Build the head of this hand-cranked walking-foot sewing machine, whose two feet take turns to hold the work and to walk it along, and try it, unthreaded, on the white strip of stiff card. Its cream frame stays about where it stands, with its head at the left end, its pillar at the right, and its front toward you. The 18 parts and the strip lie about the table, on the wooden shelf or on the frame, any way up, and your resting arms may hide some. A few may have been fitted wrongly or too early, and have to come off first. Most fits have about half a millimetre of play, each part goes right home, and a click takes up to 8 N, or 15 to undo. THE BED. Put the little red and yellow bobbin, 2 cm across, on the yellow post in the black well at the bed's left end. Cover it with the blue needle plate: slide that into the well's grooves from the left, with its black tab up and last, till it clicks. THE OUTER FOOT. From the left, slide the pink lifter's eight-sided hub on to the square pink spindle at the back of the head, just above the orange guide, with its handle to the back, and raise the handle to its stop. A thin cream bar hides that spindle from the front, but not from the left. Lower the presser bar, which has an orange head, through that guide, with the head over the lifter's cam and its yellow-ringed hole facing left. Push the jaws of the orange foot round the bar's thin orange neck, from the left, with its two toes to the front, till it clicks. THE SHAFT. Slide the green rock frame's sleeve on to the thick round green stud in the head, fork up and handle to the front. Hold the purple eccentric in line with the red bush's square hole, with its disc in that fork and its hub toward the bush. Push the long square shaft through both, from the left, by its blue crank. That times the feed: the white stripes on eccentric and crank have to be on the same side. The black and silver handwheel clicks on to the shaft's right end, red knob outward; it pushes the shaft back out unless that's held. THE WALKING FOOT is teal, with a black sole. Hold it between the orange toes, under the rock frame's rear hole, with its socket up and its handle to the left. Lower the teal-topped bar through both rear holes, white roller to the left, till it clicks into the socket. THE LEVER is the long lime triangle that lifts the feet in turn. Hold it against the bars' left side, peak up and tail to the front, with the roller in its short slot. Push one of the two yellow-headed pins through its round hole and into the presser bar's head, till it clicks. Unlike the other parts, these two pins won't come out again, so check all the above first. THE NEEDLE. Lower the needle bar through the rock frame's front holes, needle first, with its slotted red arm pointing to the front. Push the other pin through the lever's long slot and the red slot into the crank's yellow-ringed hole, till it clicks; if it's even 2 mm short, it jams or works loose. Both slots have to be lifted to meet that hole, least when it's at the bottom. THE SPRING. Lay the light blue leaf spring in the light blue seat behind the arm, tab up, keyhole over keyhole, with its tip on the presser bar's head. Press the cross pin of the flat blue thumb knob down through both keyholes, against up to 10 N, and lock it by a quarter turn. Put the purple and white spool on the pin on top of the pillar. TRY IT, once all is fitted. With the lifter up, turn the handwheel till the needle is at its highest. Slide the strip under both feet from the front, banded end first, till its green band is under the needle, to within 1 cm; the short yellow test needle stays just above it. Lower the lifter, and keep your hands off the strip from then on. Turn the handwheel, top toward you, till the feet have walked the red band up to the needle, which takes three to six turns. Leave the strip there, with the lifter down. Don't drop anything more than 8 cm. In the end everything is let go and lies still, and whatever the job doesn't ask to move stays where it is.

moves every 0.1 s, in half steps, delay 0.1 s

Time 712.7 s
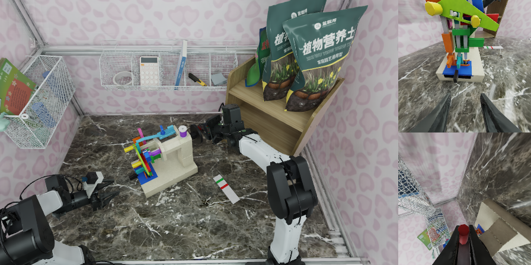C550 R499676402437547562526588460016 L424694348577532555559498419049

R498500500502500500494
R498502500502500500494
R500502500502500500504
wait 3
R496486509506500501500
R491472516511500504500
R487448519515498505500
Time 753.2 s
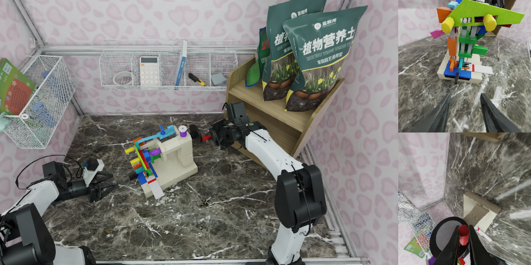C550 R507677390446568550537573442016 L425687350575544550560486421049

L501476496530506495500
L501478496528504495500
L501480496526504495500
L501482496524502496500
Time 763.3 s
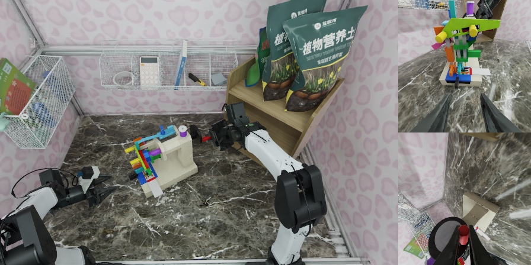C550 R507677389446568550537572441016 L424685348578532554558499418049

R502506500
R502504500
R498508502502500500500
R497510507504498501500
R496520511504500499500
R497532515
R493530520
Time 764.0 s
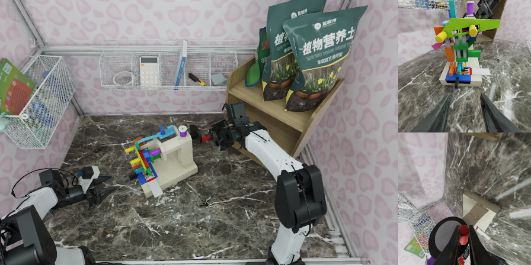C550 R507678389446568549536572441016 L424685348578532554558499418049

R490526524506500499500
R489516527508500501500
R487510529510500500500
R486504533513502502500
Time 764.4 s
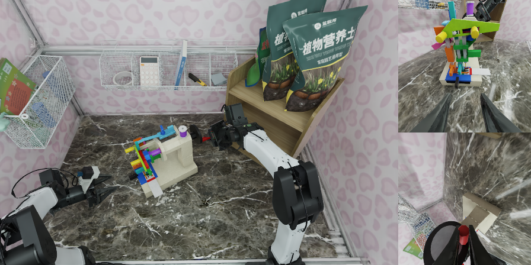C550 R505680391445567549536572441016 L424685348578532554558499418049

R484498535514502501500
R483492540514502501500
R481488542514502501500
R480482544517502503500
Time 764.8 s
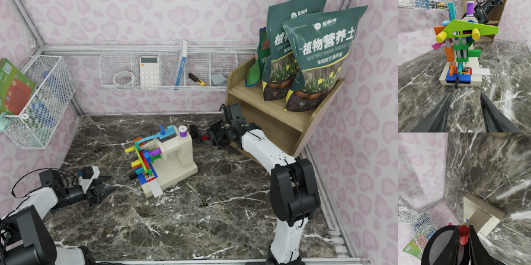C550 R504682393444567549536573442016 L424685348578532554558499418049

R480476546517502503500
R480472548519504503500
R478468549519504503500
R480462546519504505500
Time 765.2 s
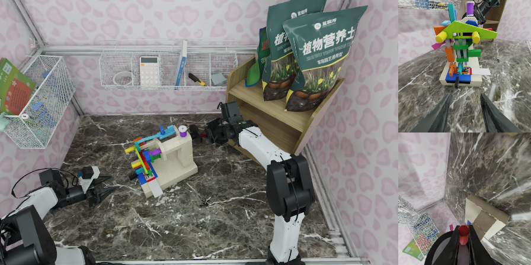C550 R502682397443566550537574444016 L424685348578532554558499418049

R482460546519506505500
R484456544517506505500
R483454542517506505500
R483450540515506505500
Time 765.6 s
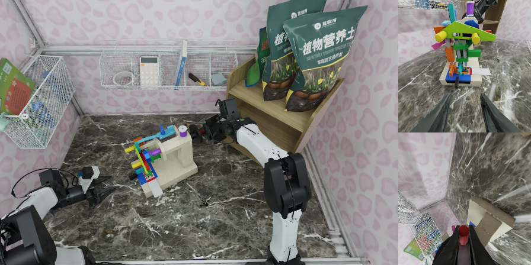C550 R500680400443565550537575445016 L424685348578532554558499418049

R483448538515506505500
R484446535515504505500
R484446533515504505500
R485446531515504505500
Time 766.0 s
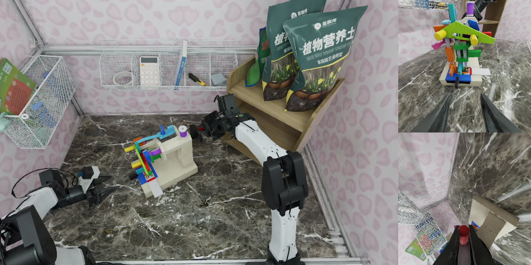C550 R499678401443565550537575445016 L424685348578532554558499418049

R483442530518504507500
R485438527518504507500
R484436525518504507500
R486434523518504507500
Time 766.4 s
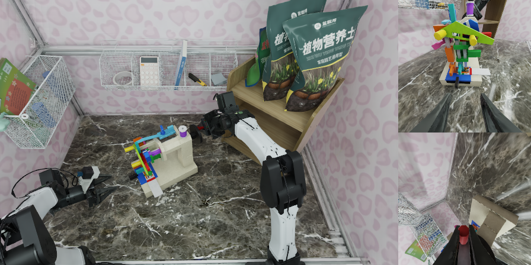C550 R499677402444567548538573442016 L424685348578532554558499418049

R486432521516504507500
R488436514513502506500
R492442510511502504500
R492450503511502504500
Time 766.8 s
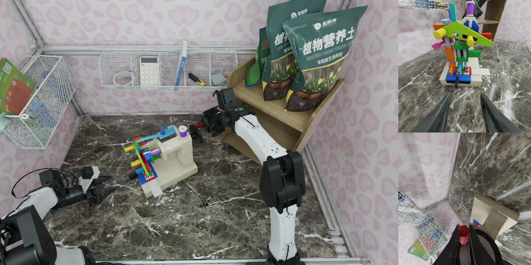C550 R499674402444567548537572442016 L424685348578532554558499418049

R494454501509502504500
R497458496507502503500
R500458490504502501500
R504458487
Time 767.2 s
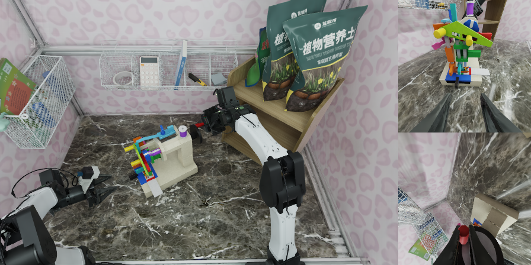C550 R499672402444568548537572441016 L424685348578532554558499418049

R507460482
R510462478502502500500
R513464471500502500500
R518468466498502498500
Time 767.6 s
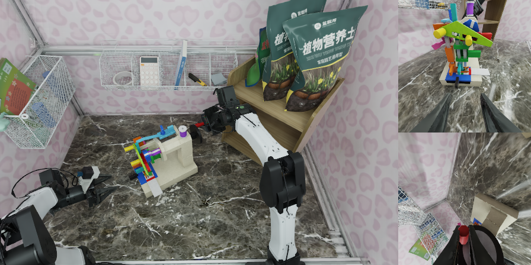C550 R499672401445568548537572441016 L424685348578532554558499418049

R521472460495502497500
R524478455493502495500
R524490453493502495500
R524504455491502496500
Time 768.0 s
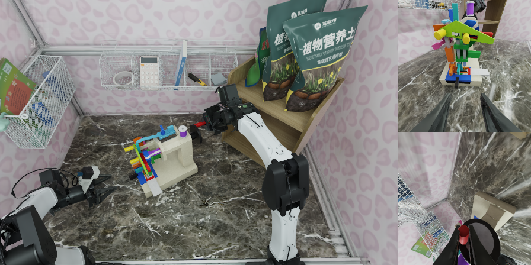C550 R501668399445568548537571440016 L424685348578532554558499418049

R521514458491502494500
R517520462491500494500
R514524465491500496500
R514528467493500495500
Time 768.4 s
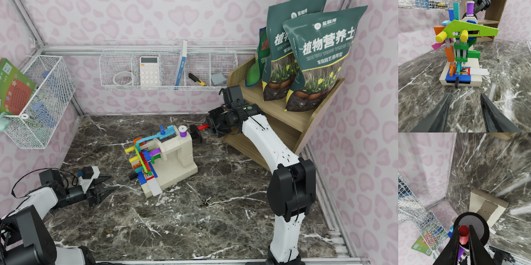C550 R504667394446570547537570438016 L424685348578532554558499418049

R512530467493500495500
R509532472495500495500
R506528479
R505520483
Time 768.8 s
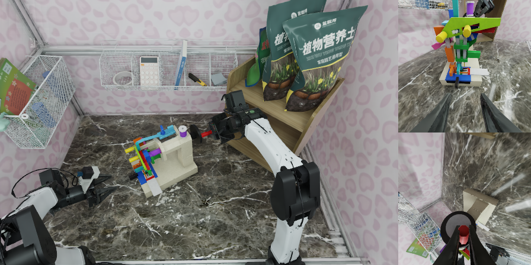C550 R507671389447573543538565435016 L424685348578532554558499418049

R504506487506502499500
R506498487506502499500
R509502484
R509508484
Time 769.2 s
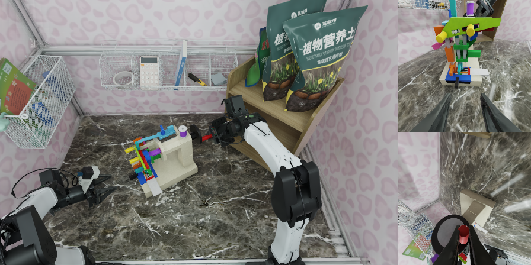C550 R507675388447574542539565435016 L424685348578532554558499418049

R511514484504502497500
R511518484
R512520486503502495500
R512520488
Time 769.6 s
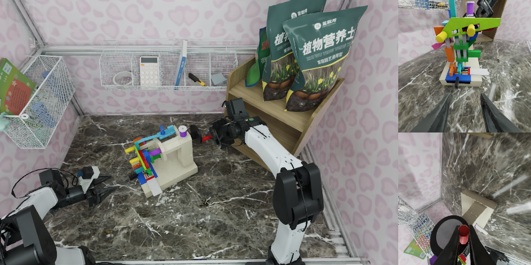C550 R507677388446572545537568437016 L424685348578532554558499418049

R512522488503502495500
R511518492506502497500
R507514495508502497500
R506510497506500497500
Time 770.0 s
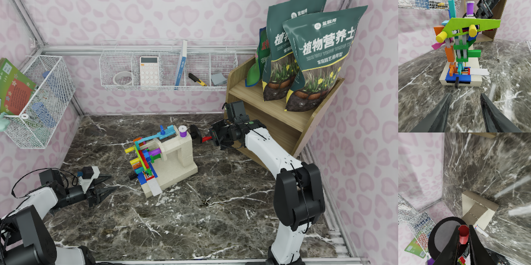C550 R507678389445569547536570439016 L424685348578532554558499418049

R506508499506500497500
R502506500
R500506500
R502506500
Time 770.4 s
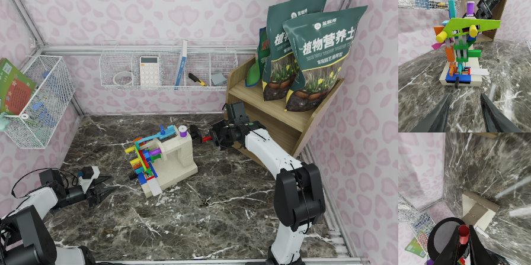C550 R506678389445569548536571439016 L424685348578532554558499418049

R502506500
R502506500
R502506500
R502506500
R502506500
R502506500
R502504500
R502502498
R504502497
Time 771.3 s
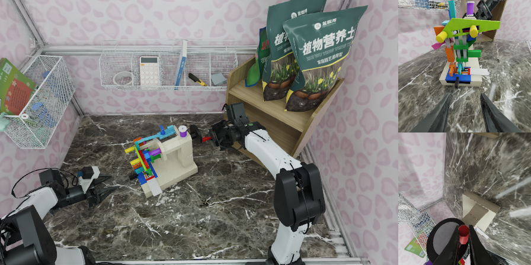C550 R506679389445568548536572440016 L424685348578532554558499418049

R504502497
R504500497
hold
hold
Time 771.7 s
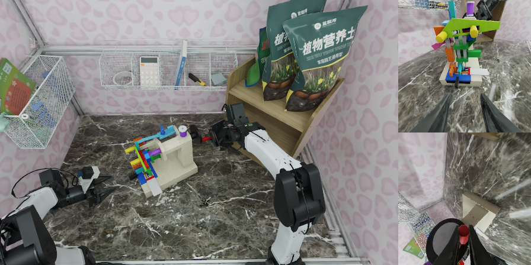C550 R506679389446568549537572441016 L424685348578532554558499418049

hold
R500502502502500502500
R497506507505500503500
R496514513504502501500
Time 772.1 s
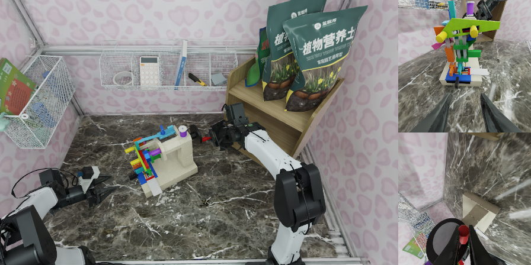C550 R506679389446568549537572441016 L424685348578532554558499418049

R495522517
R492518522502502500500
R489516527504502501500
R484514533505500503500
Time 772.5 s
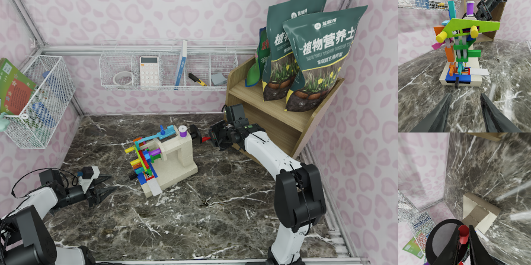C550 R506679390446567551537573443016 L424685348578532554558499418049

R481512540507500505500
R479506542507500505500
R478498545509500506500
R476492547509500506500
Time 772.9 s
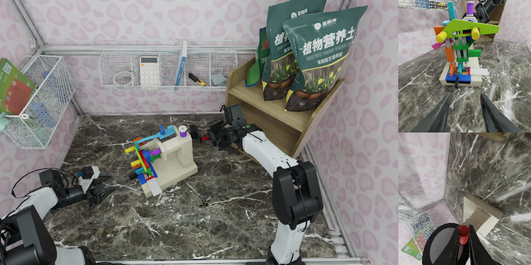C550 R505681392446566551537574444016 L424685348578532554558499418049

R475488549511500506500
R473482554512500508500
R473476554514500508500
R473470554514502508500
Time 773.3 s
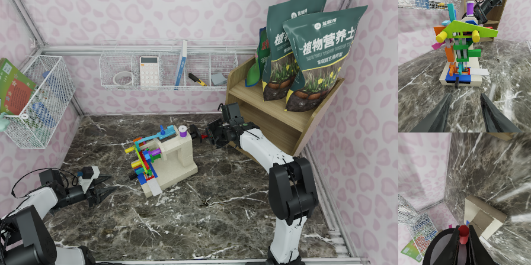C550 R503682395445566551537574444016 L424685348578532554558499418049

R475466553516502507500
R475462553516502509500
R475458551516502509500
R475454549514500510500
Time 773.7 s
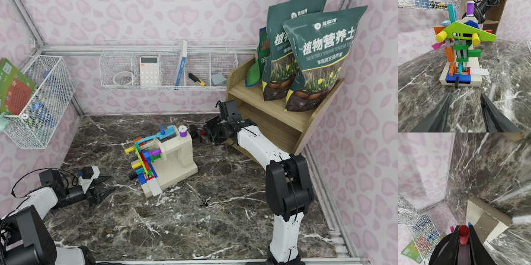C550 R501681398445566552537575445016 L424685348578532554558499418049

R476450547514500510500
R476448545514500512500
R477446541514500512500
R477442541514500512500
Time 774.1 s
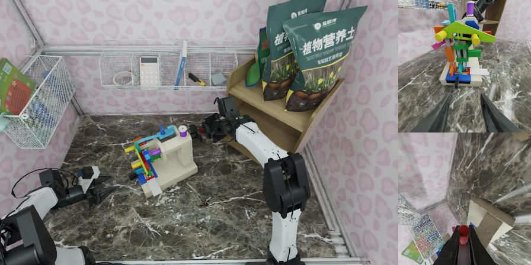C550 R500679400446567551538574444016 L424685348578532554558499418049

R475436541515500514500
R476434537515500514500
R478436533515500514500
R479436528512500512500
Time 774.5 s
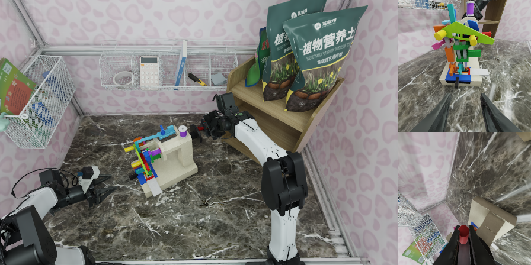C550 R500677401446567551539573444016 L424685348578532554558499418049

R480436526510500512500
R482434522510500512500
R485434517511498514500
R486436513508498513500
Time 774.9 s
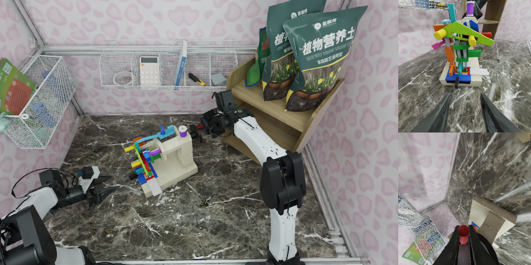C550 R500675402447569550539572443016 L424685348578532554558499418049

R489438506506498513500
R492442501504498511500
R495450495502498510500
R497448492502498510500
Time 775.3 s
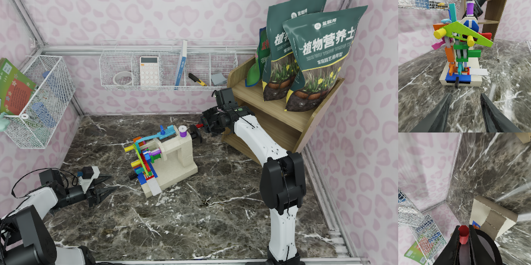C550 R499673402447568550539572443016 L424685348578532554558499418049

R500450488500498510500
R505452483498498509500
R508454478497498507500
R513456471495498507500
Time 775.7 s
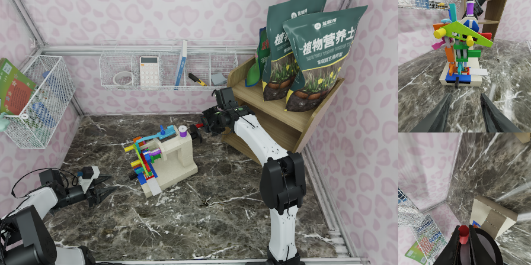C550 R500673402447569550539572442016 L424685348578532554558499418049

R518460464493500505500
R521464458491500504500
R524474453488500502500
R525492451484498501500
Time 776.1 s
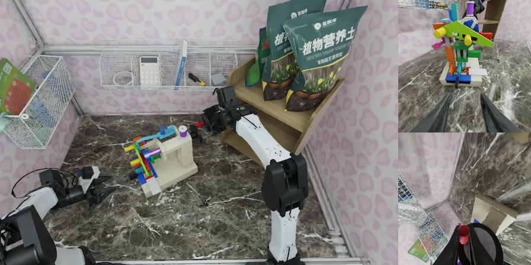C550 R501669400447568551538573443016 L424685348578532554558499418050

R521510458484498501500
R515522469484498501500
R511526473486498501500
R510528478488498502500
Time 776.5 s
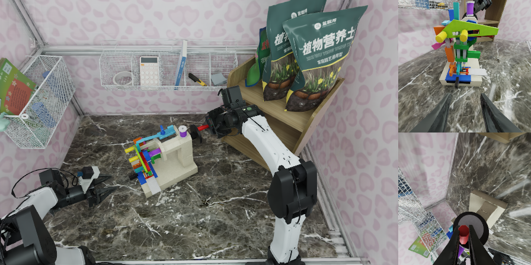C550 R504667393448571548538570439016 L424685348578532554558499418050

R508528478490500502500
R505528483492500503500
R501516492
R499498496503500508500
